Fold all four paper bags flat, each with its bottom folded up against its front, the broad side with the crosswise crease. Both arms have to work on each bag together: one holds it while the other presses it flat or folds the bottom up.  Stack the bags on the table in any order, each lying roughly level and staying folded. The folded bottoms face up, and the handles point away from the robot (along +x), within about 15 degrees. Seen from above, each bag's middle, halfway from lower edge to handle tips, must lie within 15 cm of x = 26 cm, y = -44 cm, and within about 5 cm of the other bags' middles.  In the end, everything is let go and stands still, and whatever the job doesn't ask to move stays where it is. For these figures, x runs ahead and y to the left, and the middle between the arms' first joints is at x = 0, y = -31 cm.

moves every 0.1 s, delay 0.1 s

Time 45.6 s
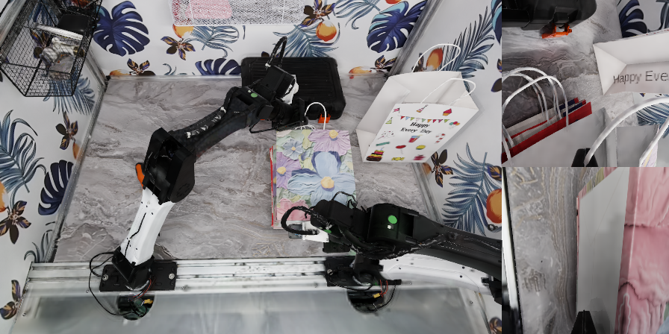C561 R542686312473590534496463593000 L539671388572565525569431478003

R492495515500495503500 L500524506
R491493516501495503500 L501522505
R491493519501495504500 L501521504
R490493521501495504500 L501519503
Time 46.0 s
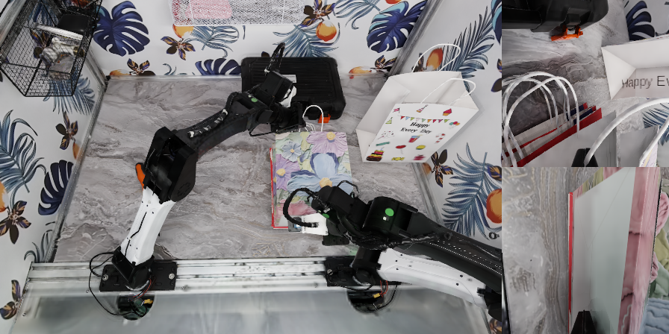C561 R542687317474591533494465594000 L538677390571565526570432479003

R489493524502496505500 L501519503
R488494526503495505500 L501520501
R488496528504496505500 L501522499
R488499530505496506500 L501522498
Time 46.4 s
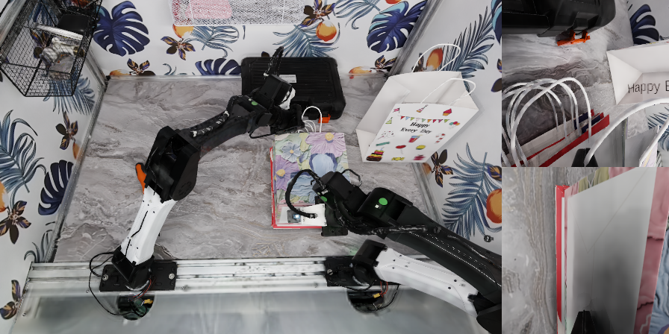C561 R543689322475592530494468594000 L538681392571564528570432479003

R489503530505496506500 L501521497
R490508529505496505500 L501521497498502501498
R490513525504496505500 L501521496497502501498
R491516522504496504500 L502520497497502501498
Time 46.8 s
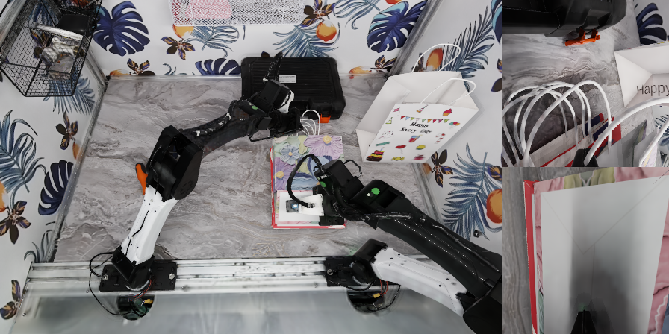C561 R542692330474591531493466594000 L538686393571565528570432478003

R493518515504497505500 L502516497497501501498
R494519510503497504500 L501513497
R495517506503498504500 L501508497
R496516505501498504500 L501506497
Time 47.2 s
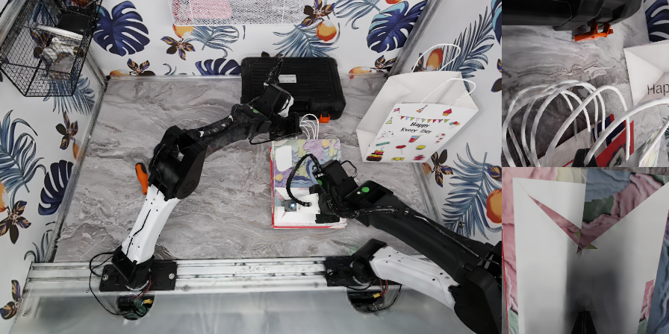C561 R542699333473591532492465593000 L538690393570566528571433478003

R496511504501499503500 L502504497
R496508503500499503500 L501504496497501499498
R496505504 L501504496497501499498
R496505503 L501504496497501499498
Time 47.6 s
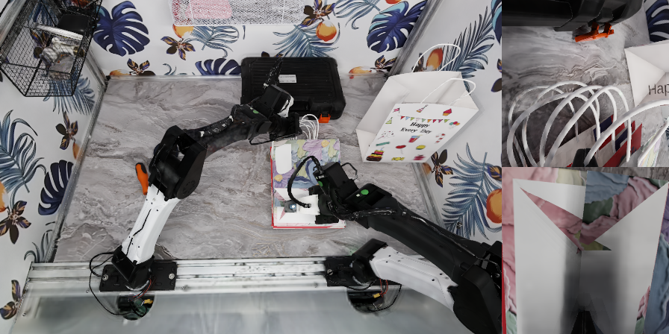C561 R541700333471590533492463593000 L538690393570566528571433478003

R497506503 L501504496497501499498
R499507500 L501504496
R500507498 L501503496
R501507498 L501503496
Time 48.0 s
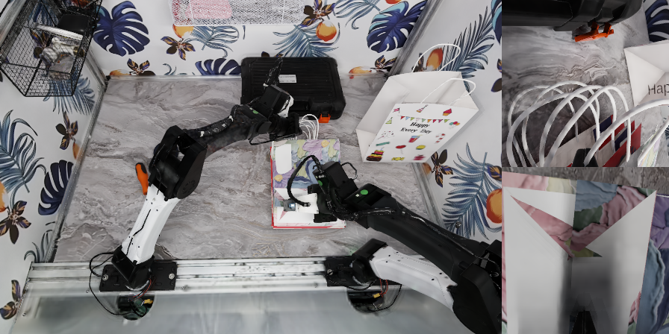C561 R540700335469589535492461592000 L538690393571565528571433478003

R501507497 L501503497
R501507497 L501503497
R501507497 L501503496
R501507497 L501503497
R501507497 L501503497
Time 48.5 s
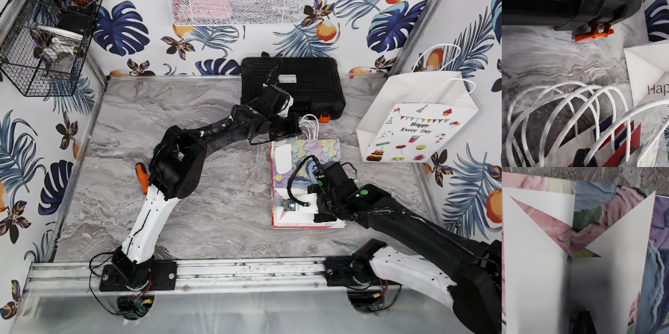C561 R540700335469589535492461592000 L538690393571565527570432478003

R501507497 L501502497
R502507497 L501502497
R502507497 L501502497
R501507497 L501501497
R501507497 L501501497
R502507497 L501501497
R502507497 L501501497
R501507497 L501501497
R502507497 L501501497
R502507497 L500501497
R502507497 L500501497
R501507497 L500501497
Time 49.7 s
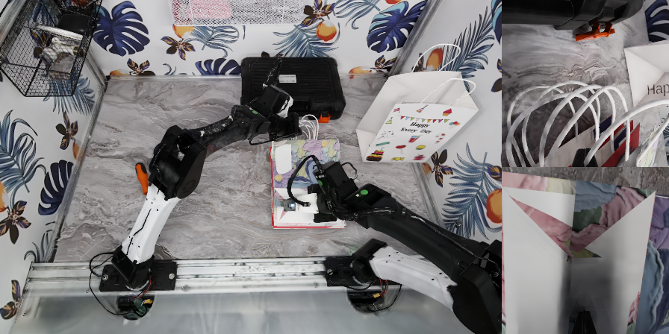C561 R540700335469588535492461592000 L538690393571565527570432479003

R502507497 L500501498
R502507497 L500501498
R501506498 L502497498500500500514
R501506499498500500500 L504494498500500500507
R501505499 L504494499501500500517
R501506498 L502493506504499500509
R501506498 L501495507505499500507
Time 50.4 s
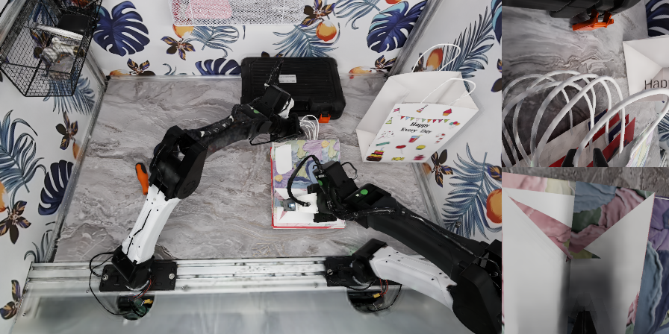C561 R540700335469588535492461592000 L539689391572565523569430482021

R501506498 L499498508505499501500
R501506498 L499498508505499501500
R502506498 L499498508506499501500
R502506498 L499498508506499501500
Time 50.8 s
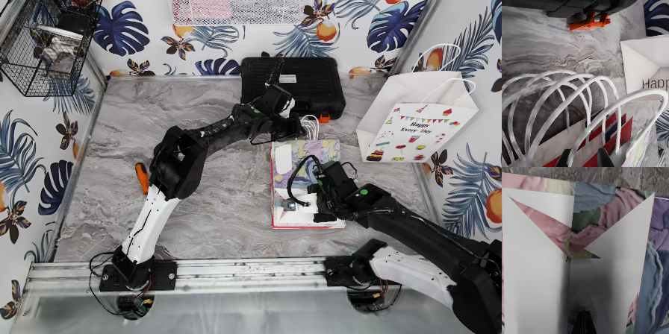C561 R540700335469588535492461592000 L539689391572565523569430482021

R501506498 L499498508505499501500
R501506498 L496496507505499501500
R502506498 L492493505505499500500
R502506498 L482485502504499500500
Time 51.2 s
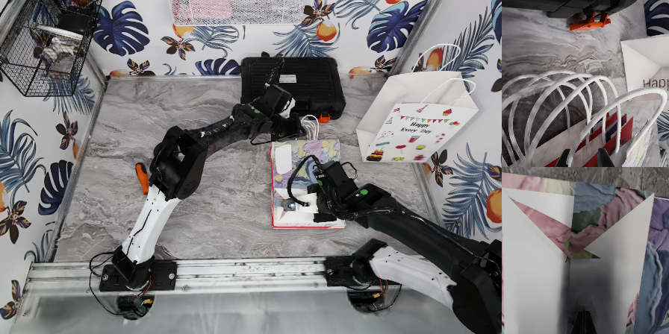C561 R540700335469588535492461592000 L539689391572566523570431481021

R502506498 L471477499504499500500
R501501498499501499514 L460461486505500501500
R501496497500500499509 L454447478508502502500
R501479496500501500513 L462444464515506503500
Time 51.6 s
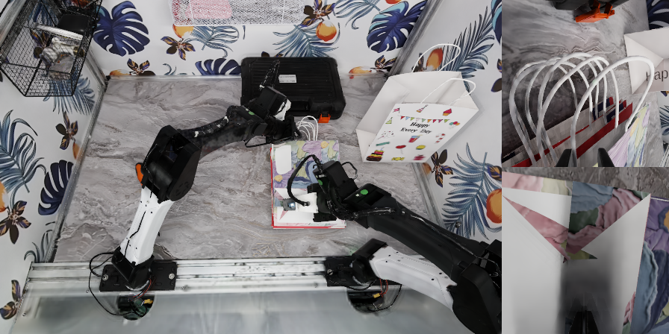C561 R539699336469588537493459591011 L532686385570568522571433479021

R503466494498502500505 L473444457521509504500
R508447500501507508512 L484455451527512505495
R513436506504511515509 L491465448530514506495
R521445509505515521513 L492476450531513507491
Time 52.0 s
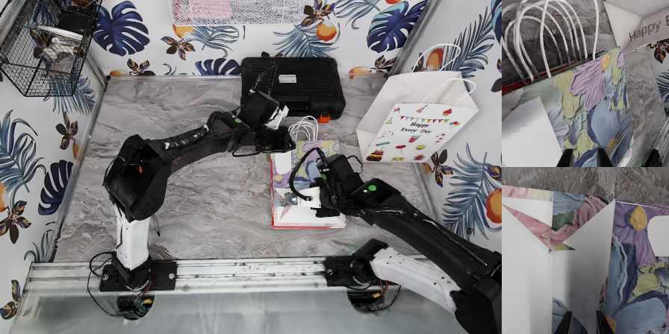C561 R542686338467584543500455589023 L528677363569569520570442458017

R523456510506516524509 L493480456533512506494
R521466510506514526513 L494480459534511504493
R518467512508512528508 L496479461534511503500
R516467513510511529500 L497478462534511502491
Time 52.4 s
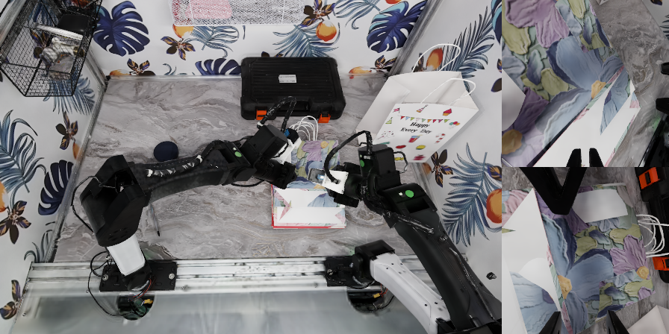C561 R554673344463571559532450581039 L528679340566573520563461433005

R515466515513510530500 L499477463534511501495
R515466515514510531500 L498478462534510500500
R517463517516511532500 L498479462534510500500
R519460517517511532500 L498479467532508499500
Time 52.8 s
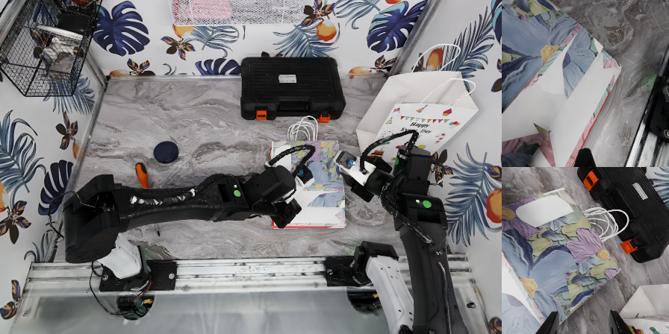C561 R564666349460554574560454565039 L529680318565572524548486413000

R522458517518511531500 L499479472530507498500
R525457516518510530500 L499479483526504497500
R527456516518510530500 L499479489523502496500
R530458515517509529500 L499478500518498494500
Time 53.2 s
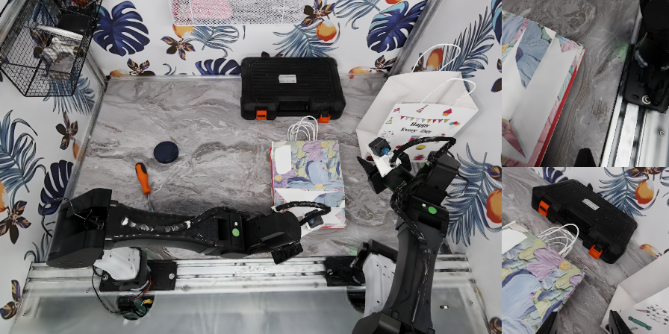C561 R575658355465532588583467545039 L530681302565571528532508406000

R532460514516509528500 L499477508514496493500
R534460512516509527500 L499476515510494492500
R535460511516509525500 L499476518507494492500
R537459511516509524500 L499477518506494492500
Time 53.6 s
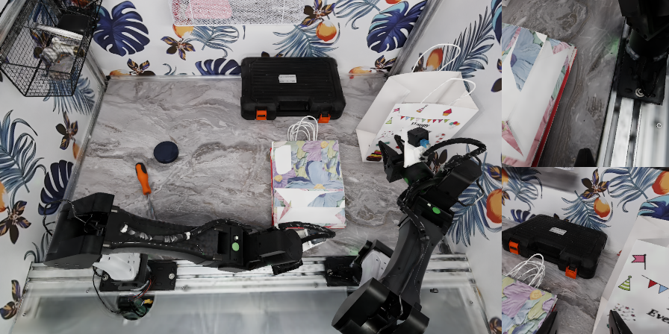C561 R588650360474513596595489528039 L530681300565570532530515406000

R538458512516509523500 L500477517505494492500
R538459513516508522500 L500477517505494491500
R537460514516508520500 L500477516504494491500
R533463514515508517500 L500480514504495492500
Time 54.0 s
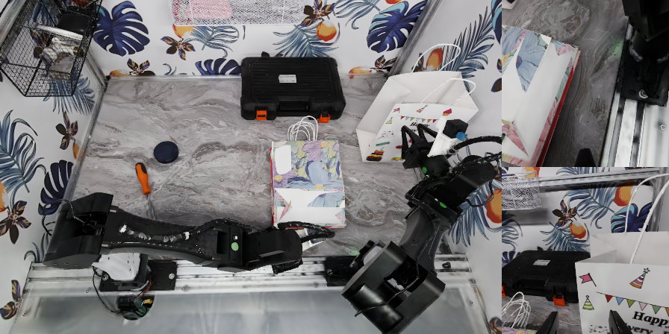C561 R601645366483499598598513517039 L530679301566567534531517407000

R529462514515508513500 L501487510502496495500
R521461510514507507500 L500495508501497498500
R516465508512505504500 L499501504
R509471503509503501500 L499502501
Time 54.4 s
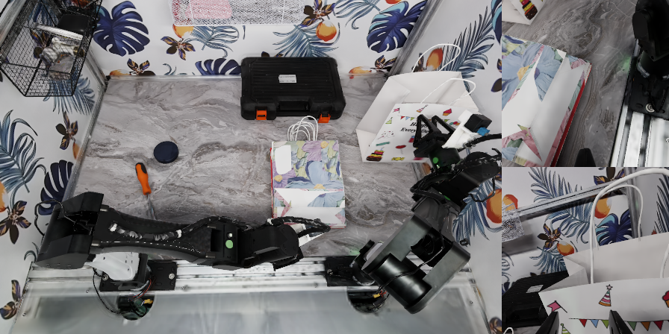C561 R609641370492490599596526511039 L530675304568563538535518408000

R505477502507502499500 L500502499
R502481500506501498500 L500502499
R501483500505500498500 L500502499
R500485501504500498500 L500502499
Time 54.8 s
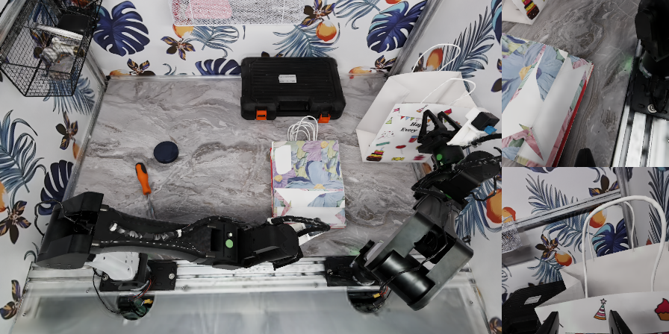C561 R610638370493487599596527510039 L530675304568563538536518408000

R500487501503500498500 L500502499
R500489501503500498500 L500502499
R500492501 L500502499
R500496500 L500502499
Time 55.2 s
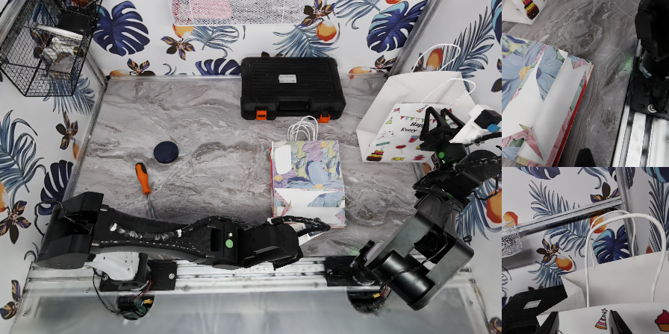C561 R610635370493484599596525511039 L530675304568563538536518408000

R499499501 L500502499
L500502499
L500502499
L500502499
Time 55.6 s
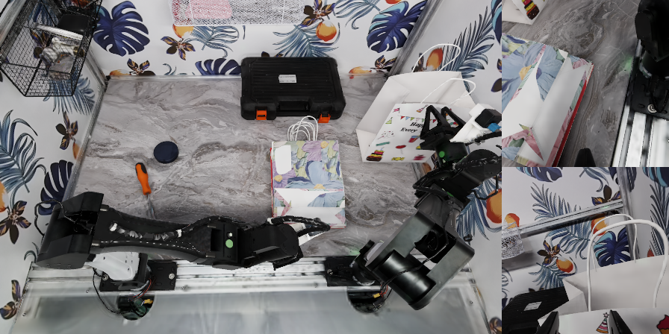C561 R610635371493484598596525511039 L530675304568563538536518408000

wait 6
R501498507
R502495513500498500500
R502492526
R503492535499498500500
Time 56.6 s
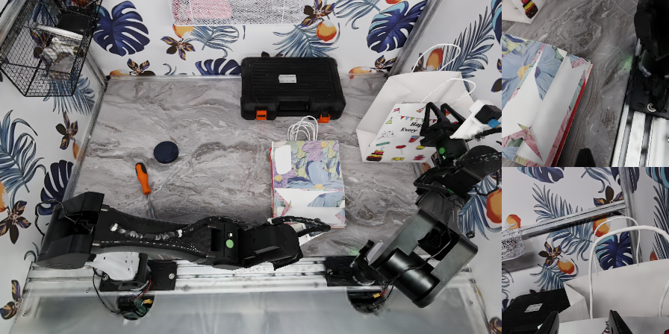C561 R610633374491483598596525513039 L530675303568563538535517408000

R501495537
R502498534
R503503524498502500491
R504504516499502500491
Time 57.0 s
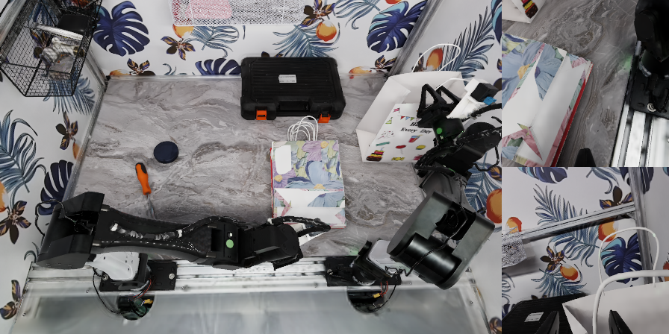C561 R608630386488483598596525516036 L530676303568563538535517408000

R504505508499503500486
R503504504499502500491
R501502501499501499495
R501502500
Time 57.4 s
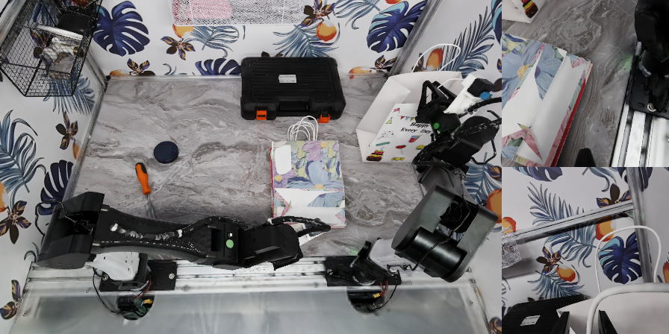C561 R609631388490484598596525514022 L530676303568563538535517408000

R501502500
hold
R501501500500500500478
R501501500500500500478
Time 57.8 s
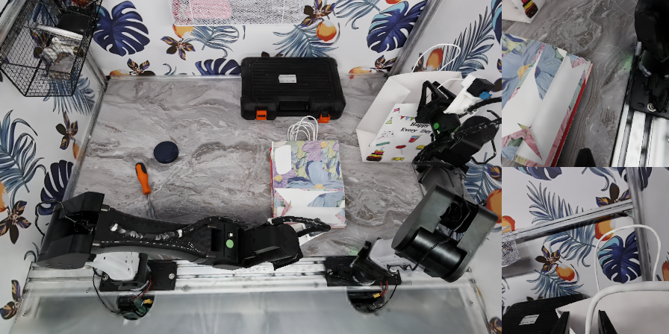C561 R609632388490484598596525514008 L530676303568563538535517408000

R501500500500500500493
hold
hold
hold
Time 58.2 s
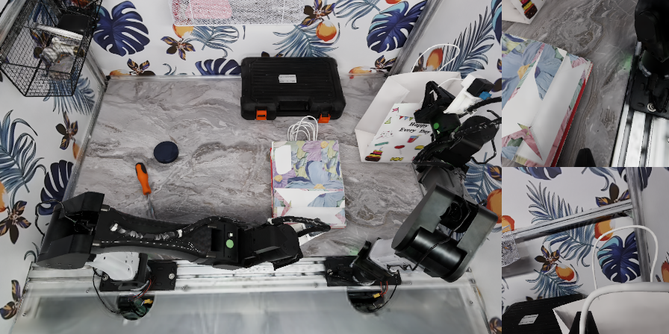C561 R609632388490485598596525514002 L530676303568563538535517408000

R498496501
R496491501
R492479503499500501499
R488468504498499501499
R481454505496499501499
R479448505493499501499
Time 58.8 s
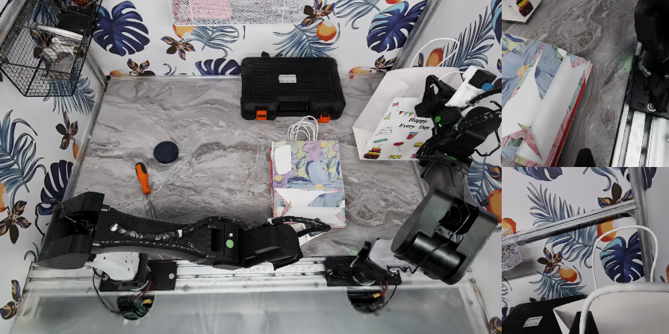C561 R606624390488486598595526515002 L530676303568563538535517408000

R476451506489499502499
R475459506485499504499
R472469506481500505499
R470474506479500505499
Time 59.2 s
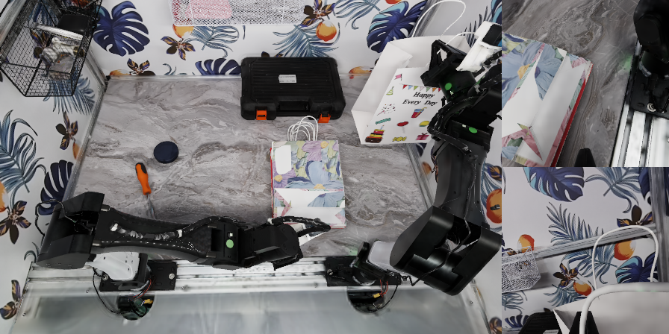C561 R597601393484491598595526517002 L530676303568563538535517408000

R467481507477501505499
R466490510475502505499
R462507512471502504499
R460518511468502503499
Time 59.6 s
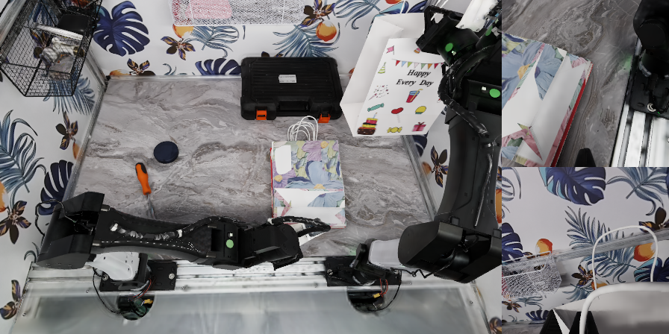C561 R583586395481505598594531517002 L530676303568563538535517408000

R458534507465501501499
R457545503464500498499
R458557497463498494499
R458563493463497491499
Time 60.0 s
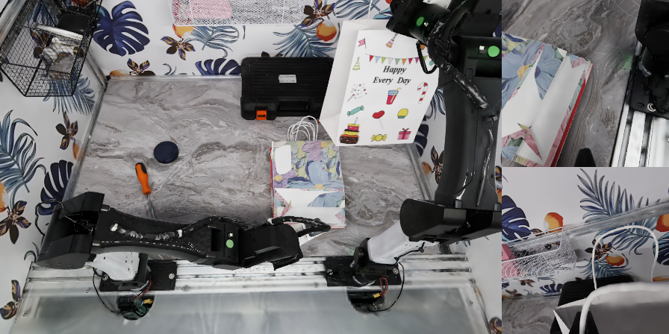C561 R566590398476532592593534512002 L530676303568563538535517408000

R460570490463497490499
R460575489464498490499
R463579489465502493499
R465579490467506495499
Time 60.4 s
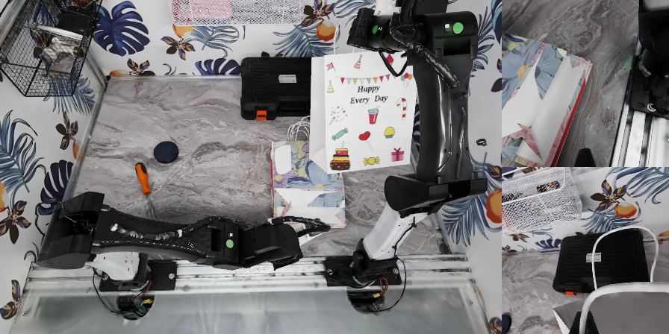C561 R550609397476562575596528508002 L530676303568563538535517408000

R468577491470511496499
R469577492472513497499
R475577493474514496499
R480575494476514496499
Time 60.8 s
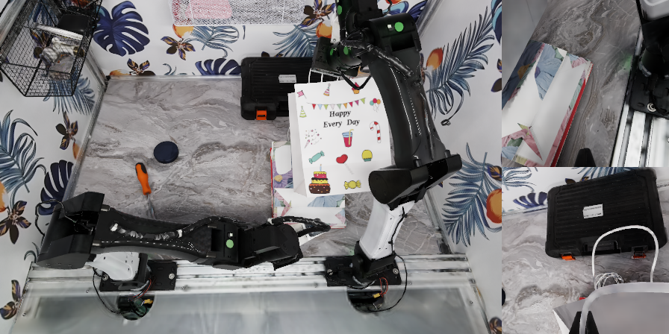C561 R537631394483581556597524495002 L530676303568563538535517408000

R489565496481512496499
R495555496484510497499
R500539498489507498499
R501527500493505499499
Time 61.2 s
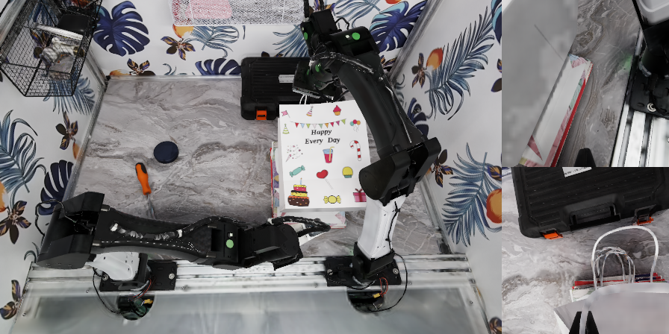C561 R534648393490590541597518483002 L530676303568563538535517408000

R500518500496503499499
R501513500497502499499
R501511500
R501510499
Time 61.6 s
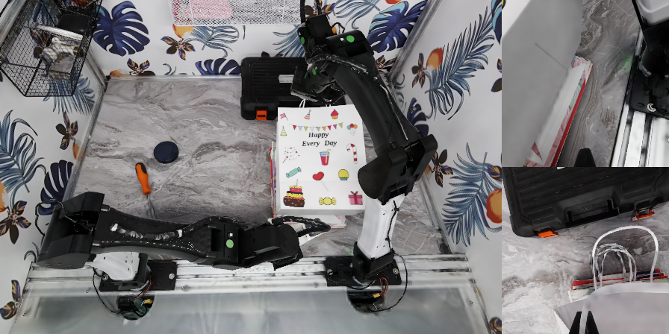C561 R534650393491591541596518481002 L530676303568563538535517408000

R501510499497501499499
R501511498497501499499
R501510498497501499499
R501507499
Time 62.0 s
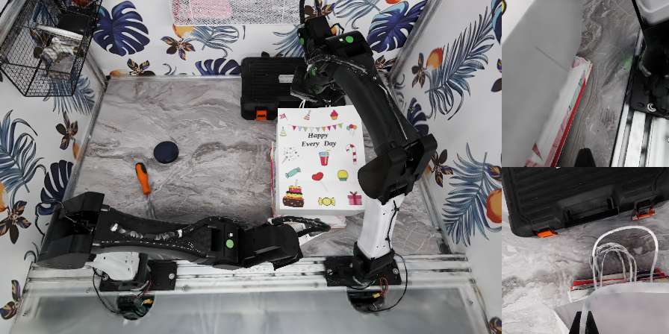C561 R534652393492592539596517480002 L530676303568563538535517408000

R501502500
hold
hold
hold
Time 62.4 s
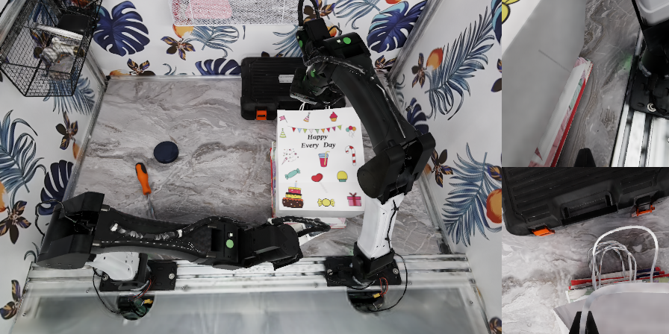C561 R534652393492592538596517479002 L530676303568563538535517408000

R499508498500499499499 L501504505
R498518496499499499499 L501507510
R496530494498498499499 L502512516
R493528493500497500499 L503514519
R493519499504497502499 L503511517
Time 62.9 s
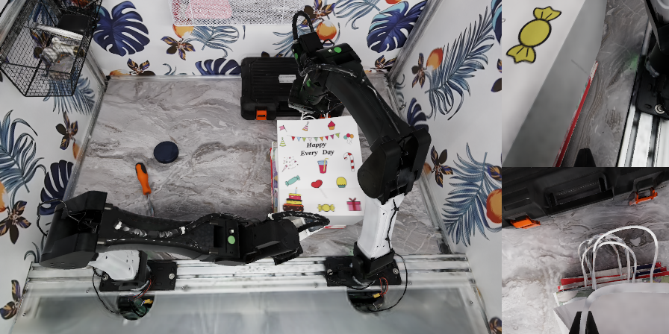C561 R534666391495595531597512479002 L530678308566564539537517409000

R494516503505498502499 L503504515501503499500
R496512507506499503499 L503498513501503499500
R496511508506499503499 L503496514502503499500
R496507508506499503499 L504496515502503499500
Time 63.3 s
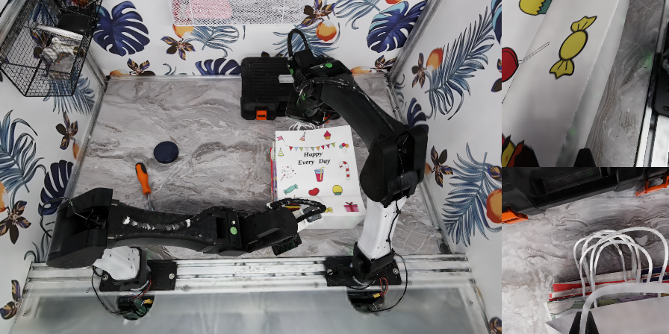C561 R534675391496595531597511479002 L529680313566565539537517409000

R496503508505499503499 L505495517501503498500
R496502508505498503499 L506494520501503498500
R495503508505498504499 L507493522501503497500
R496508505503498503499 L508493526502503496500
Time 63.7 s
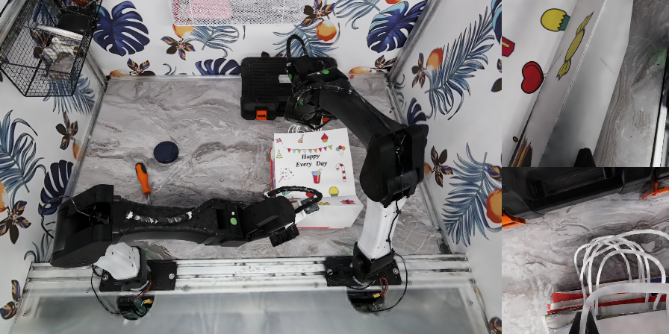C561 R533679393495594533597512480002 L529681318565566537536516408000

R497509504502498502499 L508494528503502496500
R497510503501499502499 L508498531503502496500
R498513500 L508500533503502497500
R499516498498499501519 L507505533503501497500
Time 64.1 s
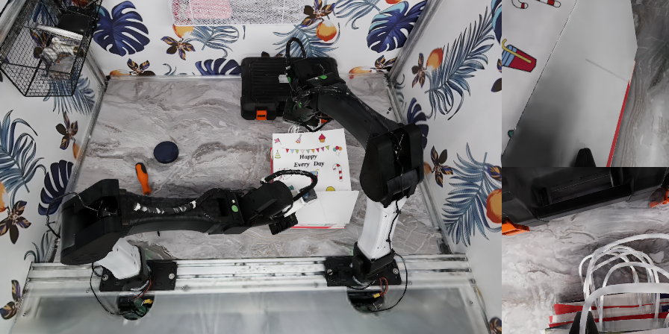C561 R532681396494592538597514481002 L529683326566566536536515408000

R500518496497499501519 L506508533504501497500
R500515495496499501514 L505512529504502497500
R499510499 L505514526503503496500
R498506502 L505516521503503496500
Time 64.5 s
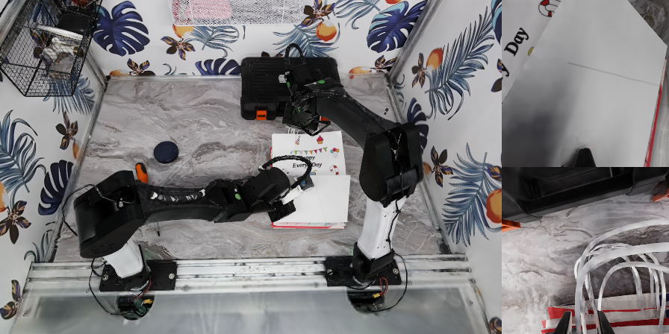C561 R532685394495593535597513481020 L529689336565566537537515408000

R498506502 L503520517503503497500
R499507501 L502521512503503498500
R499508501 L501521508502503498500
R499506500 L498519505
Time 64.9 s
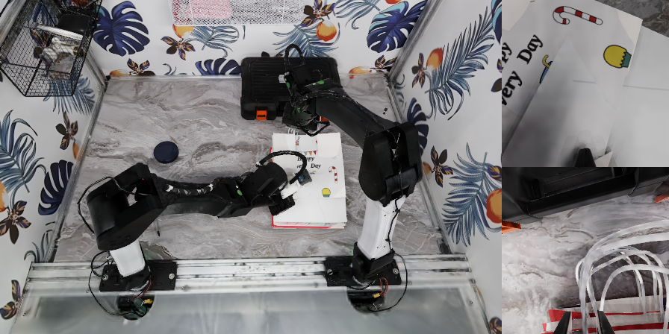C561 R532686394494593536597513481020 L530692341568562538537516408000

R499505501 L495518502
R499504500 L492518500500501504500
R500504500 L491519500499500505500
R500503500 L491518500499500505500
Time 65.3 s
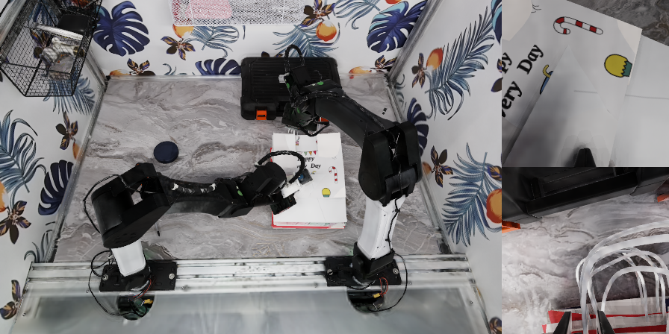C561 R532686395494593535597514481020 L532692342571560538536515408000

L491518500499500506500
L491518500499500506500
L491518500499500506500
L491518500498499506500
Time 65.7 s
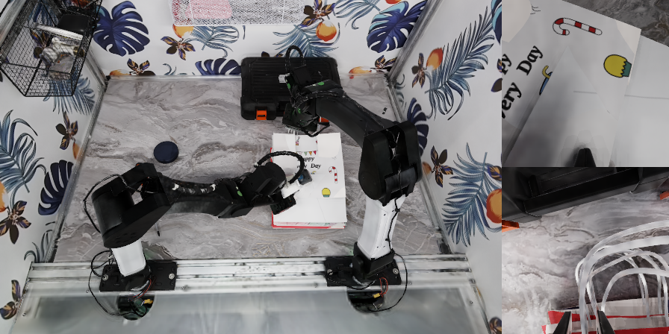C561 R532687395493593535597515481020 L532692342571559538535516408000

L490518500498499506500
L490518500498499506500
R501495498 L492515499498499505500
R501491497 L494513498498499504500
R501478492 L494513498498499504500
R502465488 L494513498499499504500
R503447483 L496509498499500503500
